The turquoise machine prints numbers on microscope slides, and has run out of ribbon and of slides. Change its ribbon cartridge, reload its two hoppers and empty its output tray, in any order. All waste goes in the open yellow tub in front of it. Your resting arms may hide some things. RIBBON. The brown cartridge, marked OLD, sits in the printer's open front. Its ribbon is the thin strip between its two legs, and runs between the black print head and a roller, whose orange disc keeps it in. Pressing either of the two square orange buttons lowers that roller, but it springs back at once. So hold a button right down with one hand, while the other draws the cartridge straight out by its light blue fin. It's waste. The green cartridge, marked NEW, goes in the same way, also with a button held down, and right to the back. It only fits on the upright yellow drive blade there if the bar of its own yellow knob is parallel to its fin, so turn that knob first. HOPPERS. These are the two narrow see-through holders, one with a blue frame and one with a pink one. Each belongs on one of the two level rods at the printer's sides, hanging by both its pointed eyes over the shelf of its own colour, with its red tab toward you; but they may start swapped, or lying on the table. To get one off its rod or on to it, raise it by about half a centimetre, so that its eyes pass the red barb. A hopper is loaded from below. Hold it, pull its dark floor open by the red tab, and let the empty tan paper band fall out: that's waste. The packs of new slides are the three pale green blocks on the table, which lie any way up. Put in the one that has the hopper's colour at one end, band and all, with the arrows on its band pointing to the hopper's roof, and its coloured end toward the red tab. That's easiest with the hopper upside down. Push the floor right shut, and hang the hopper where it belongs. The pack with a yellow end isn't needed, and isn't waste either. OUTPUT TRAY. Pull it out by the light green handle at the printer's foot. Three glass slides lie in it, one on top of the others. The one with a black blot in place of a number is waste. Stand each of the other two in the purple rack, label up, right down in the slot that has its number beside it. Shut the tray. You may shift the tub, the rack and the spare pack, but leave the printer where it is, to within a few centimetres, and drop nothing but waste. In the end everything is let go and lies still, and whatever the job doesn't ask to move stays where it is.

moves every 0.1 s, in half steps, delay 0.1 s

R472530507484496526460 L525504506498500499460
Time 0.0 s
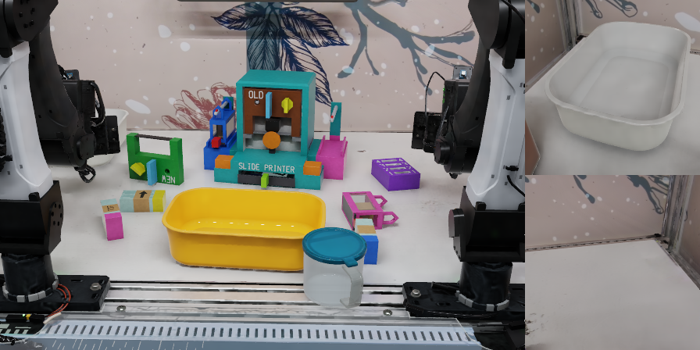C522 R586583515526512596596502474095 L411588520472521593596500529095

R446560516469492554460 L550506514497500498460
R418566523458492573460 L593500524498508496460
R408556524454496582460 L616488533501512494472
R399546516449502584460 L636478531504514493482
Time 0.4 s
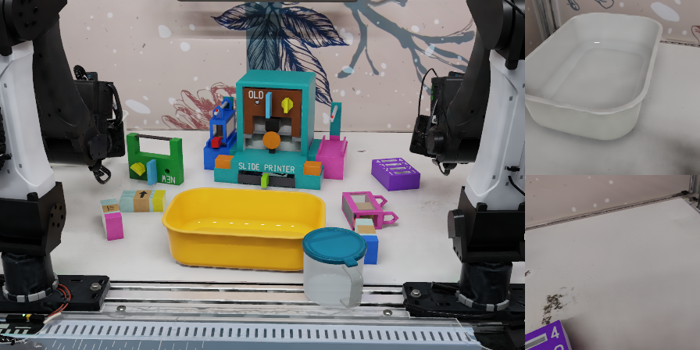C522 R578590518518529594595519476038 L422589522478524595597500523040

R395542503442508584472 L643478527505514496495
R393534491434516581489 L649486514502514497500
R394532482429522578500 L650492505498514499500
R396532474423530572500 L649498490497516501500
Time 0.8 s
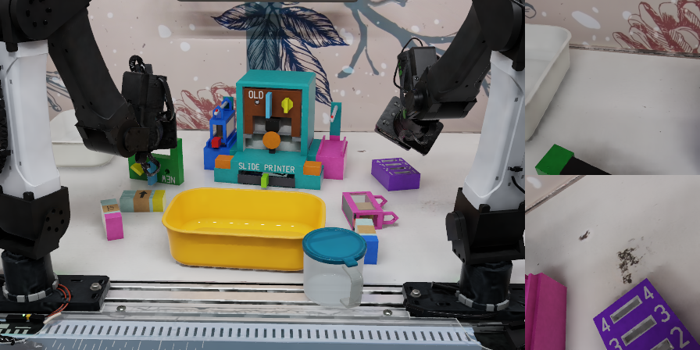C522 R560590522501552585582549469000 L449586526493522597600498508029

R399538466420536566500 L649502483494518501500
R399528466422540558500 L648502473493520503500
R401516470426542551500 L648498469493520503500
R408504486439540542500 L641494469495522504500
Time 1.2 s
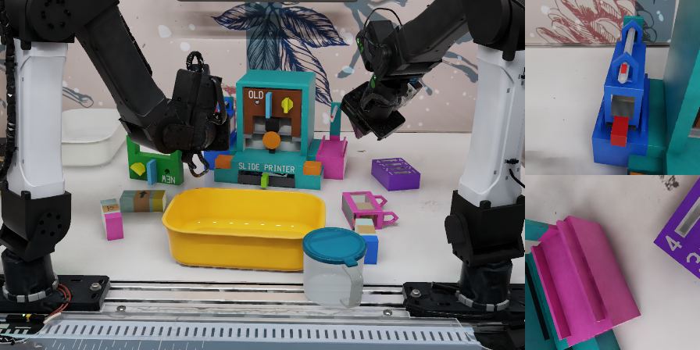C522 R542589523489575565558558443000 L476586522509525597600498491029

R415496497452538536500 L631494470495524504500
R434504500464530525500 L605494478498520503500
R451514500472524516500 L587492485500516500500
R478532489478516505500 L551494512501506498500
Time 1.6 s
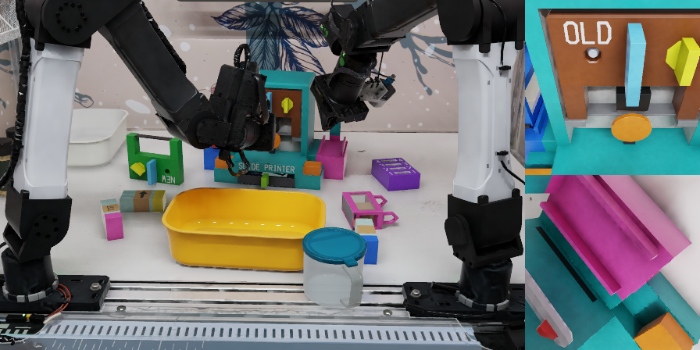C522 R527587526483583552537555425000 L497584517522526594597499477029

R497544482481510500500 L525494536501496498500
R505536480485506498500 L510496534
R506530483488504497500 L501496524
R504524486490502496500 L497498512
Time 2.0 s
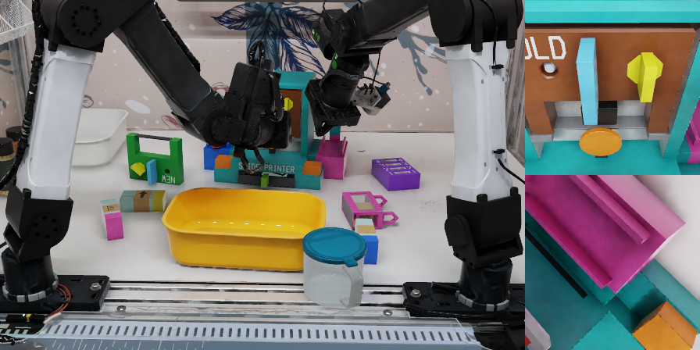C522 R525589525483586549532551420000 L503584519524525594597498476029

R506524487490502496500 L499498509
R506524487490500496500 L501498510
R505522489491500495500 L501498510
R505520489493500496500 L500498507
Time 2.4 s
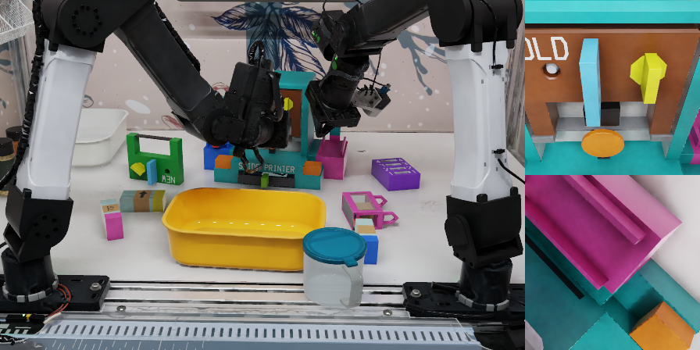C522 R525590525483586548532550420000 L503584520523525594597498476029

R504514490495500497500 L500498504
R503506495
hold
hold
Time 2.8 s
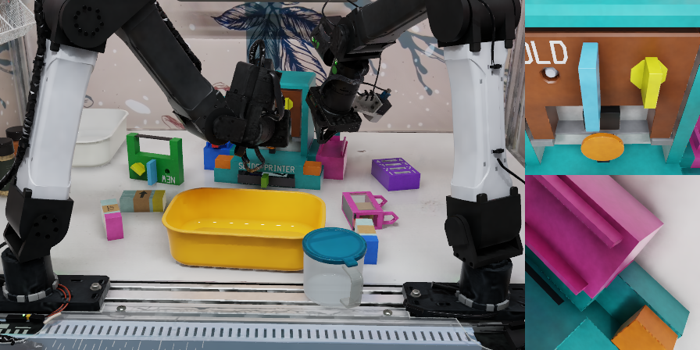C522 R526593523484588545532548418000 L503583520523525594597498477029

hold
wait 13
R484520500501502503500 L498482529499502502500
R471542498501502506500 L496464556498504503500
R467550492499500506500 L501466564
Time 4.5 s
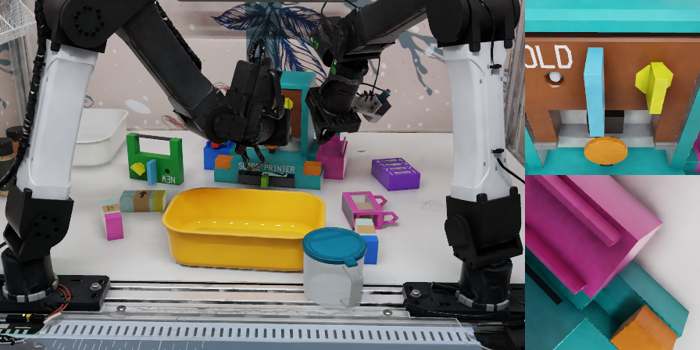C522 R525593523484588545532548418000 L502582523521525594598498478029

R476550485 L508482552498508503500
R488528493 L516506535497508505500
R494510499 L515514533496506507500
R498504503 L512508522499506506500
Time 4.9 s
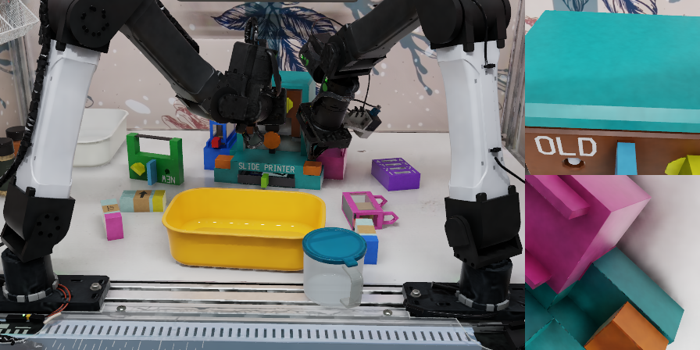C522 R521600521483588544533547418000 L501578533520524595598496480029

R500506500 L509500512500504504500
R502520497 L511498502501506503500
R503532495 L513500498501506503500
R502532492 L511500497501506503500
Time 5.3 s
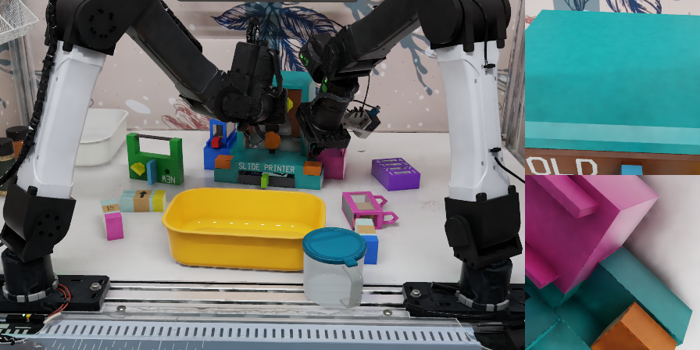C522 R521600522483588545532548418000 L501578536519525595598496481029

R502522497 L511500497501506503500
R500510500 L508498498501506503500
R502510497 L508498498
R503510495 L506498499
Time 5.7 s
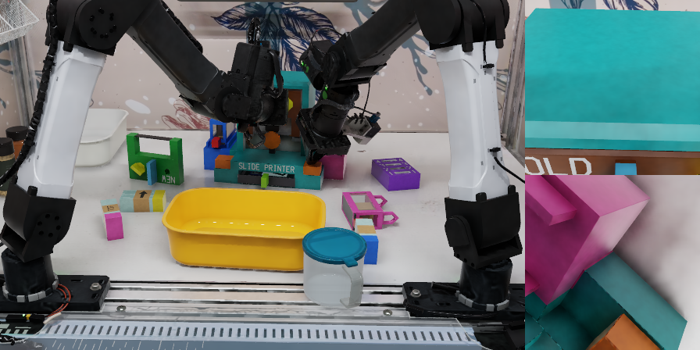C522 R521603522482587545532549419000 L502579535521525595598498479029

R504510493 L504498498
R502510492 L503498499
R502510492
R502508492
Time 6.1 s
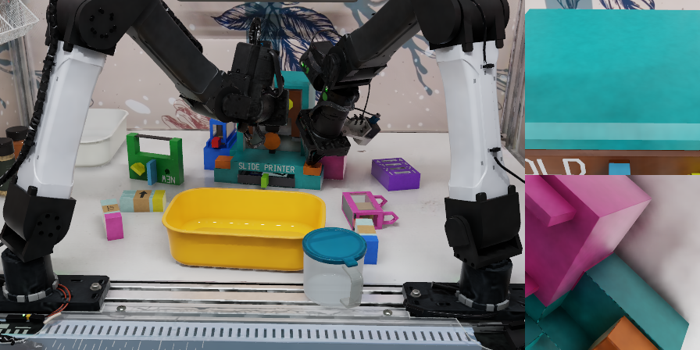C522 R521603522482587546531549419000 L502579535521525594598498478029

R504506493
R504506493
R504506493
R502506492
R502506492
R502506492
R501504494
R500504496
R500502496
R500502496
R500502496
R500502496
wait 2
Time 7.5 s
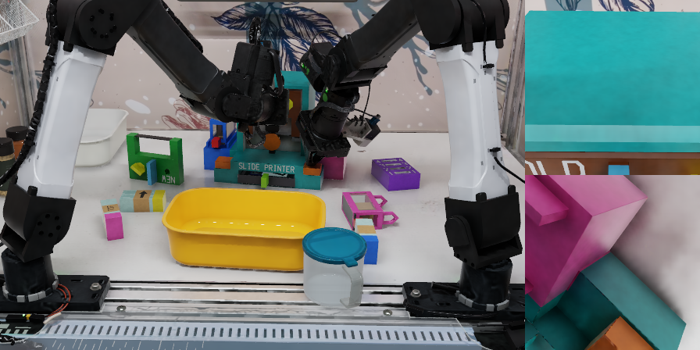C522 R521603521482587545531549419000 L502578535521525594598498478029

hold
hold
R501506498 L500500500500500500472
R502514497 L500500500500500500472
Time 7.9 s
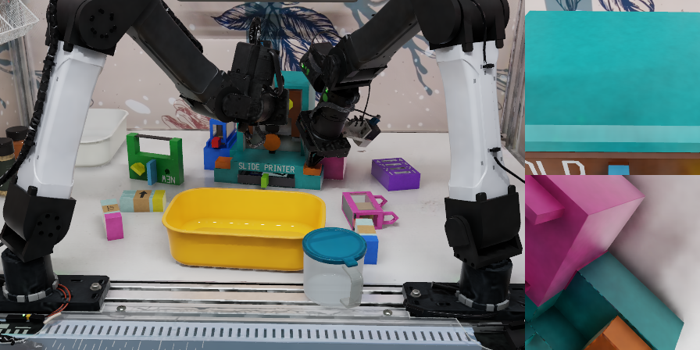C522 R521604521482587545531549418000 L502578535521525594598498478020

R503520495 L500500500500500500490
R504520498 L498500499500500500494
R501514503 L498500499500500500493
R501510503 L500500500500500500493
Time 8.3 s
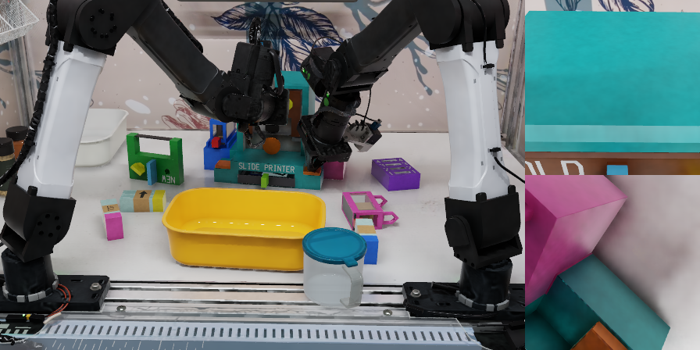C522 R521605520482588544532548418000 L502578535522525594598498478008

R500510504
R501512503
R501510503
R501512503
R501512503
R501512503
R499512502 L495498490501498498493
R499512502 L488496481502494497493
R501512503 L484498469499494497493
R501512503 L481500458
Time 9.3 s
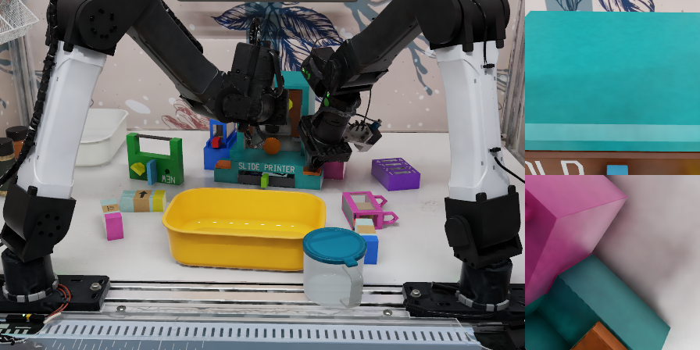C522 R521605520482588544532548418000 L502578535521524595598498479008

R501512503 L475504452496494502493
R501512503 L474506451495494504493
R501512503 L473502444494494506493
R501512503 L474492435493496507493
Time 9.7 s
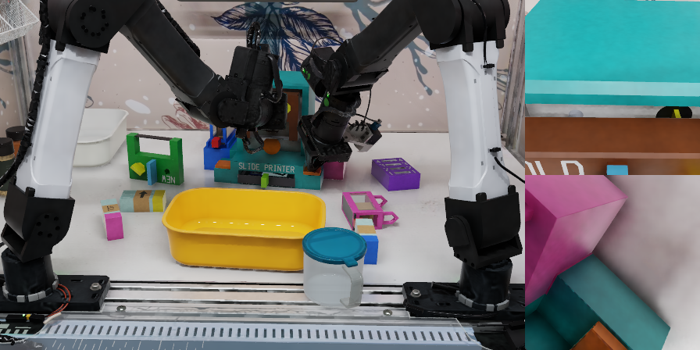C522 R521605520482588544532548418000 L501580529520526595598499480008

R501512503 L473476441489496510493
R501512503 L470460453489498510493
R499512502 L452462464482492510493
R499512502 L440476463474488512493
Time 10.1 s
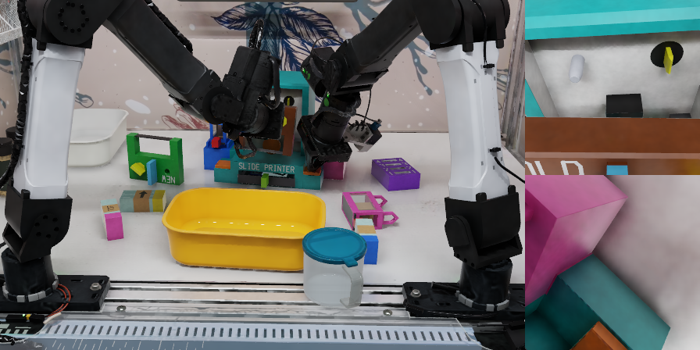C522 R521605520482588544532548418000 L498581521519535592597505478008

R501512503 L447488456464488506493
R502512501 L458492451456490499493
R501512503 L472490443447490486493
R501512503 L480490434440490480493
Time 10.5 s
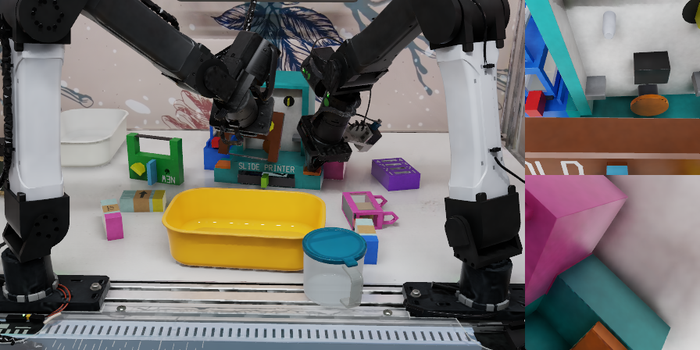C522 R521605520482588544531548418000 L493582515514552584598506480008

R501512503 L486480419434490474493
R501512503 L490470405429490471493
R501512503 L484464389424492475493
R501512503 L478462379421492480493
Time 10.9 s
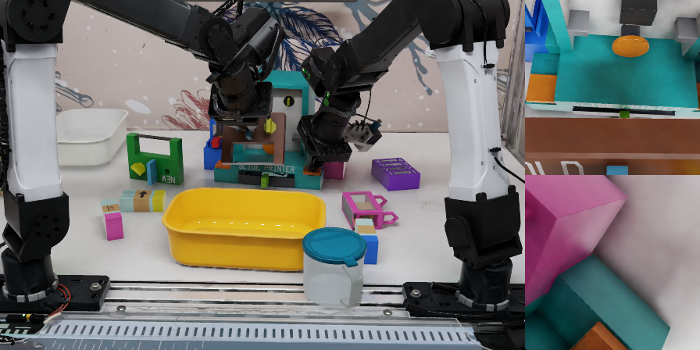C522 R521605520482588544531548418000 L494580505519574565598490483008

R499512502 L461480357418498492493
R499512502 L448496339416502503493
R501512503 L441520335420506516493
R501512503 L446530340425508522493
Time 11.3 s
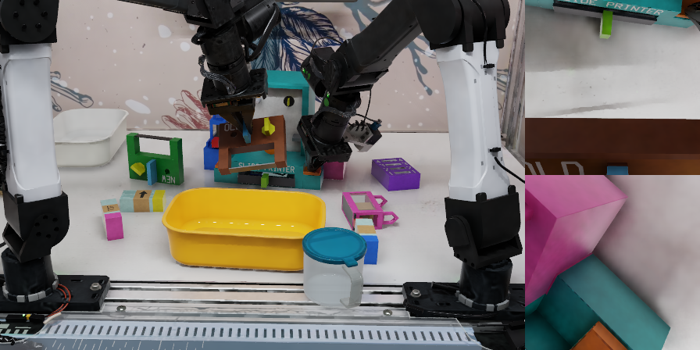C522 R521605520482588544531548418000 L492578488522591534597480489008

R501512503 L457540368439508526493
R501512503 L467548393450506528493
R501512503 L476554429463502526493
R501510503 L477556453474500524493
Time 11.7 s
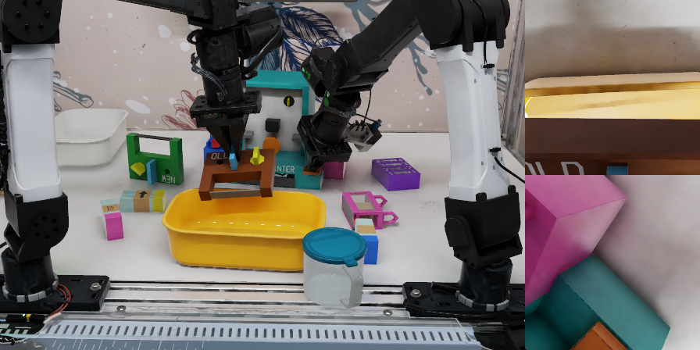C522 R521605520482588544531548418000 L488585471514599507599487489008

R501512503 L478558468483500516493
R501512503 L475566473488498512493
R501512503 L473574472489498510493
R499512502 L475574473489498510493
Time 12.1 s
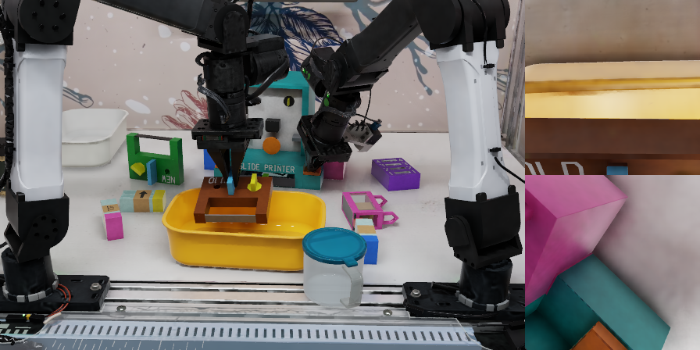C522 R521605520482588544531548418000 L487594468507600500599493489008

R499512502 L479552478492500509493
R501512503 L482530480493500507493
R501512503 L484512481494500506493
R501512503 L482506480494500506493
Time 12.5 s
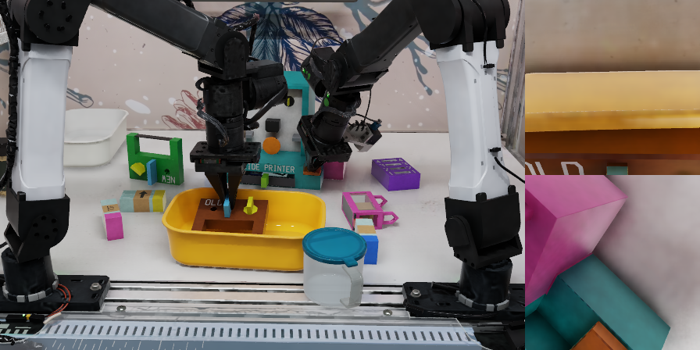C522 R521605520482588544531548418000 L486602467506600499599494490008

R501512503 L479506478493500507493
R501510503 L477504476492500509493
R501512503 L477504476492498509493
R501512503 L477504476492500509493
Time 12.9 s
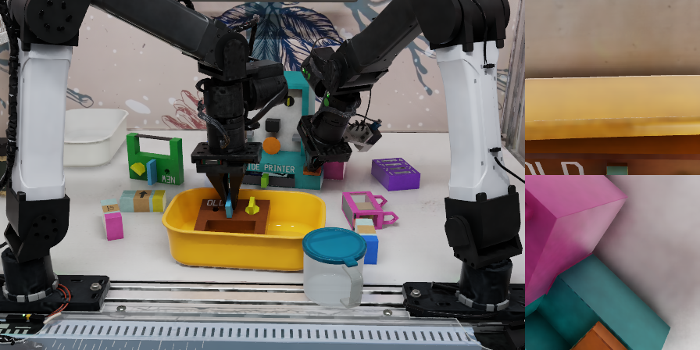C522 R521605520482588544531548418000 L486602468506600500599494490008

R501510503 L478504479493498507493
R499510502 L482500484494498506493
R499512502 L487496490
R501510503 L496494495
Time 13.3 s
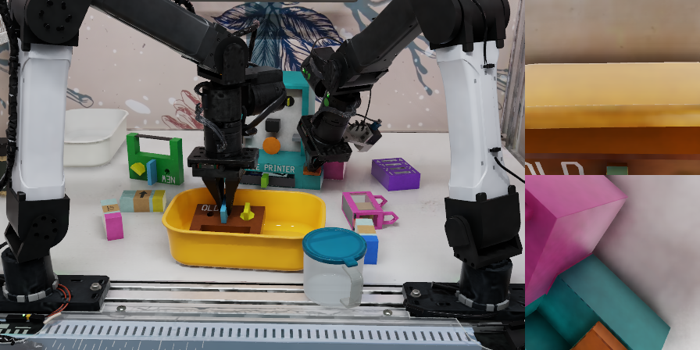C522 R521605520482588544531548418000 L484604465503600497599497490008

R501510503 L498494499
R501510503 L502494501
R501510503 L502494501
R501510503 L502494501
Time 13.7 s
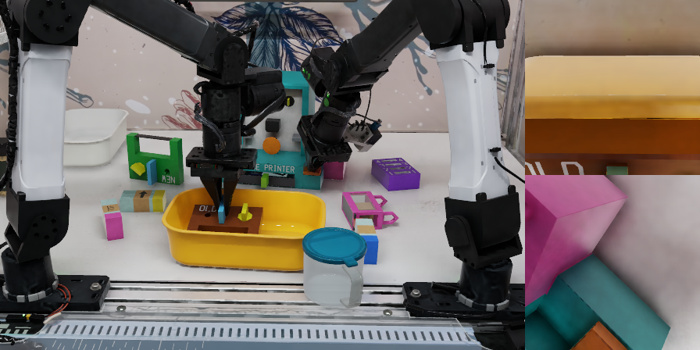C522 R521605520482588544531548418000 L483603465502600496600497491008

R501510503 L502496501
R501510503
R501510503
R501510503
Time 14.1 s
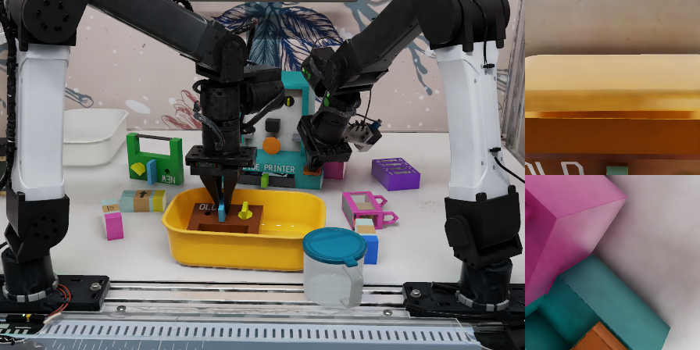C522 R521605520482588544531548418000 L484603465503600496599497491008

R499510502 L502500501500500500519
R499510502 L502500501500500500519
R499510502 L502500501500502500515
R501510503
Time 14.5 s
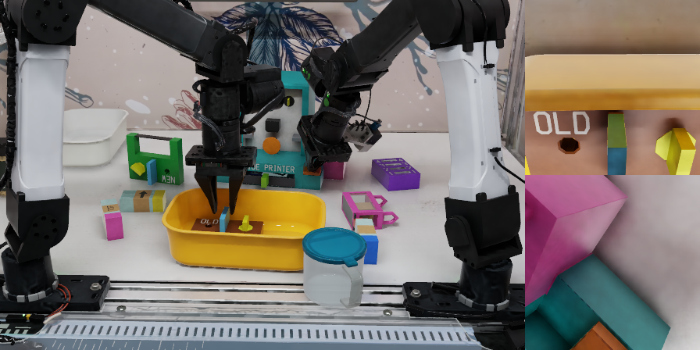C522 R521605520482588544531548418000 L484603465503600496599496491025

R501510503
R501510503
R501510503 L494476501501502503500
R501510503 L486450501
R501510503 L502434513505508496500
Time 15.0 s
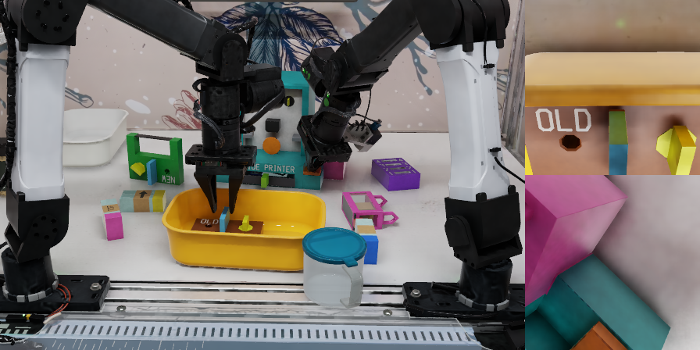C522 R521605520482588544531548418000 L483601465503600496600497491025

R501510503 L518432525509514489500
R501510503 L513456552518520478500
R501510503 L498480576525524471500
R501510503 L469482612545522462500
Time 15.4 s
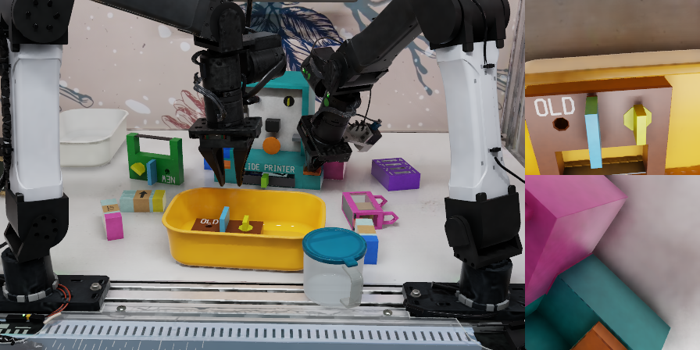C522 R521605520482588544531548418000 L486592469511599501598490484025

R499510502 L454474641561522453500
R499510502 L432476649578520454500
R501510503 L417480651587518457500
R501510503 L410496635590516471500
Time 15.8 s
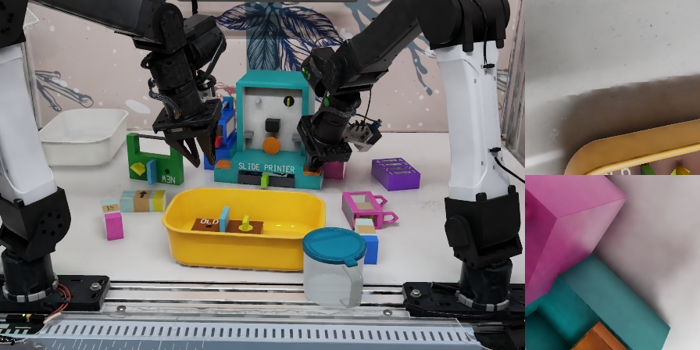C522 R521605520482588544531548418000 L475590484528594520595477478025

R501510503 L412502624594514480500
R501510503 L419504610591514493500
R501510503 L418502600589510500500
R501510503 L422490586581506510500
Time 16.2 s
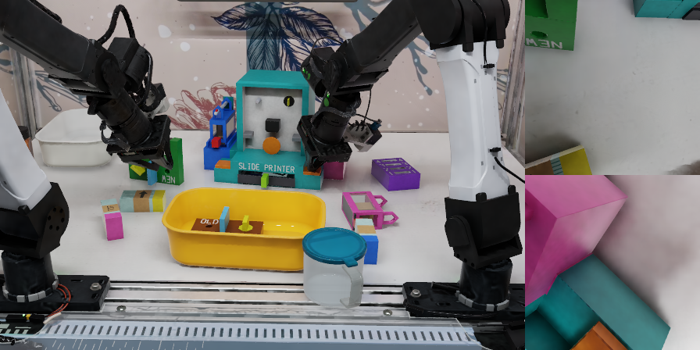C522 R521605520482588544531548418000 L456596498536578551593477471025

R499510502 L424482571576502514500
R501510503 L445452567571500511500
R501510503 L462432566566498507500
R501510503 L487460560545502504500
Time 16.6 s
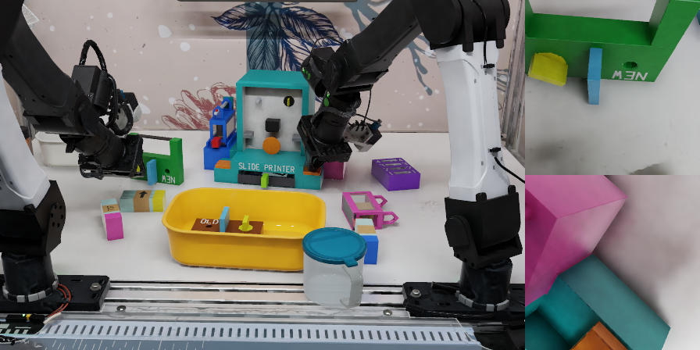C522 R521605520482588544531548418000 L442600506530562572594491468025

R501510503 L500504547521504504500
R499510502 L499524528510504504500
R501510503 L500512516508502502500
R501510503 L500484516516502500500
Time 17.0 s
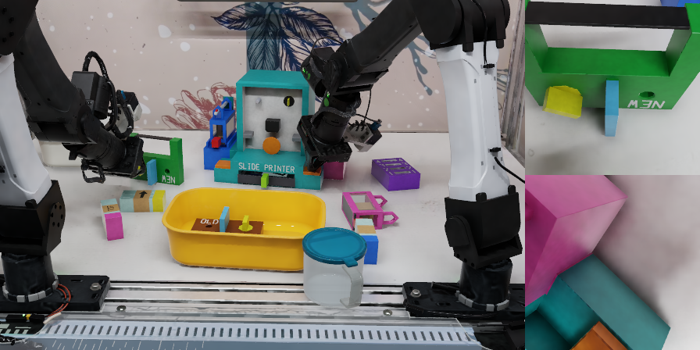C522 R521605520482588544531548418000 L441602511530558576594495467025

R501510503 L499482513514502499500
R499510502 L498486511512502500500
R499510502 L498490511512502500500
R501510503 L498490508509500501500
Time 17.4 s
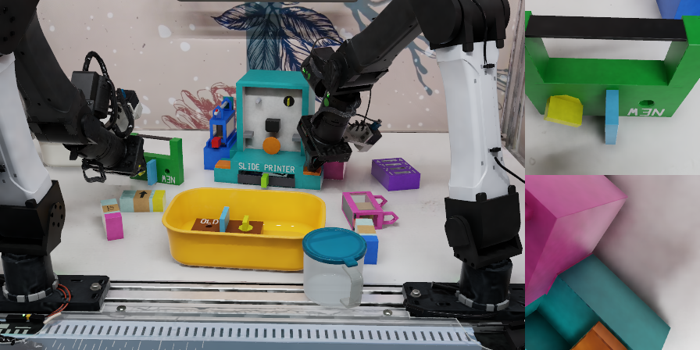C522 R521605520482588544531548418000 L441601512530556577594496466025

R501510503 L498494508507500500500
R501510503 L497496505
R501510503
R501510503
